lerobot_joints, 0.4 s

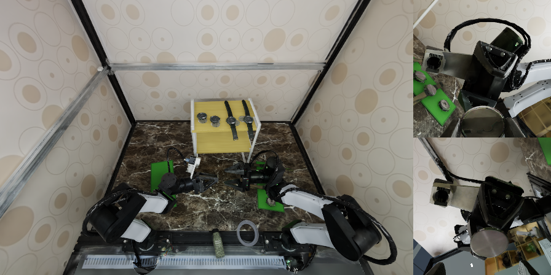R joints 27 74 25 47 -65 115, 205 -38 227, -1 100 -2, -47 -2 -88, 62. L joints -36 83 15 79 44 -55, 200 15 221, 17 -98 13, -67 -2 74, 39. Camera -119 53 876, 64 0 -77, 0 -100 1
{"right_j1.pos": 26.6, "right_j2.pos": 74.1, "right_j3.pos": 24.8, "right_j4.pos": 46.8, "right_j5.pos": -64.9, "right_j6.pos": 114.6, "right_grip.pos": 66, "left_j1.pos": -36.2, "left_j2.pos": 83.0, "left_j3.pos": 14.9, "left_j4.pos": 78.6, "left_j5.pos": 43.8, "left_j6.pos": -54.8, "left_grip.pos": 42}

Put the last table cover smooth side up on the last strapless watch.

{"right_j1.pos": 26.6, "right_j2.pos": 73.8, "right_j3.pos": 25.0, "right_j4.pos": 47.0, "right_j5.pos": -64.8, "right_j6.pos": 113.6, "right_grip.pos": 67, "left_j1.pos": -36.4, "left_j2.pos": 82.5, "left_j3.pos": 15.6, "left_j4.pos": 78.5, "left_j5.pos": 43.1, "left_j6.pos": -54.2, "left_grip.pos": 38}
